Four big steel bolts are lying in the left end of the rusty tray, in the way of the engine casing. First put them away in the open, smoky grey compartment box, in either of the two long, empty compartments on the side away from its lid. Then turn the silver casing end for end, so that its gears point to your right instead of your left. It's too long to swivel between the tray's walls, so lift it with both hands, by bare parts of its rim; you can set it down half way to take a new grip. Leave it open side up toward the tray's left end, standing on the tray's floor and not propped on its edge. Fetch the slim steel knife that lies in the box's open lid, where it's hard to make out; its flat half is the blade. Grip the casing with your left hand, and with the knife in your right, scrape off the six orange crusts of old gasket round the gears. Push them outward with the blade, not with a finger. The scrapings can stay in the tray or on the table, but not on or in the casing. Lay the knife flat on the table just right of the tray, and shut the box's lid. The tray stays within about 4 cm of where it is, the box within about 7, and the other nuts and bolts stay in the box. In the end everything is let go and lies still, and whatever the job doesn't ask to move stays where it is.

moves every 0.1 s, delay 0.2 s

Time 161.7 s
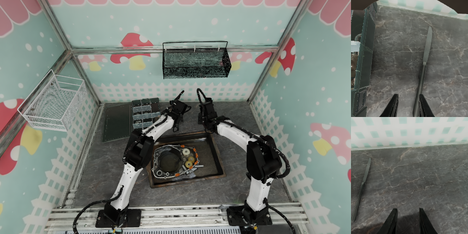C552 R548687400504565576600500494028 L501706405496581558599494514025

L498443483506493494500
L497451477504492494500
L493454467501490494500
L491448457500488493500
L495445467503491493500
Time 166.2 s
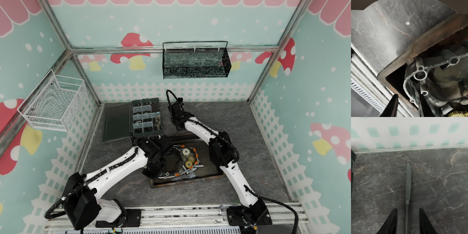C552 R510704418503563578600501495028 L482693313505600497544501590025

R502509502
R502509502
R502509501
R501506501
R501502500
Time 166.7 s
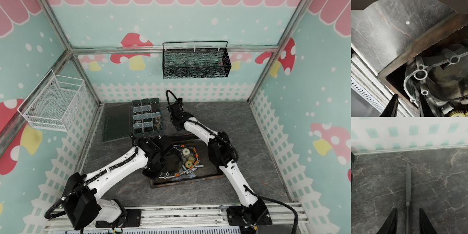C552 R510705418505562578600500494028 L482693313505600497544501590025

hold
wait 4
R498510501 L499508500
R496519502500501500500 L499515500
R495526502 L499520499
R494529503500502500500 L500520501
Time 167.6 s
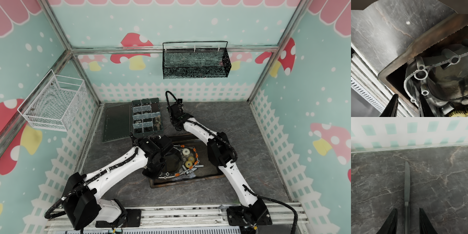C552 R510707418506562578600499493028 L482694313505600497544501590025

R495522504 L502515503
R496513505502502502500 L503513504
R498507505503501502500 L502512503
R499505506503501502500 L502512503
R498507505503500502500 L501512503
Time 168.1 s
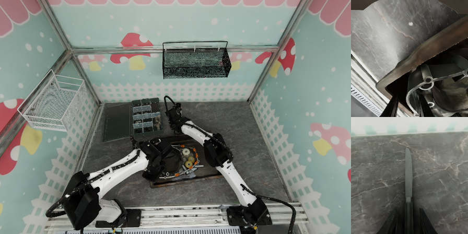C552 R509717418508564576600497491028 L481699312504600496544502590025

R499512503 L502512503
R500516502 L501512502
R501517501 L501510502
R501515501 L501508502
R501513501 L501506502
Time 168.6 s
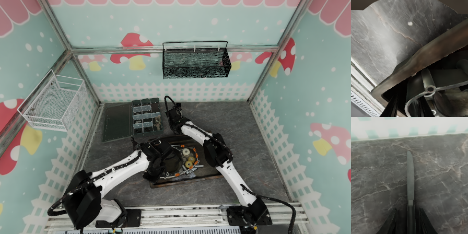C552 R508717419507562578600499491028 L481703312504600496544502590025

R501512501 L501505502
R501512500 L500505501
R501512500 L500504501
R502511500 L500503501
R501507500 L500502501
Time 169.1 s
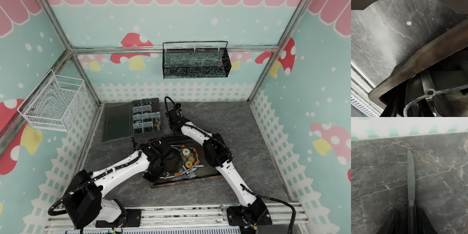C552 R508718419507562578600500491028 L481704312505600497544501590025

R502505500
R502505499
R502505499
R502505499
R502505499
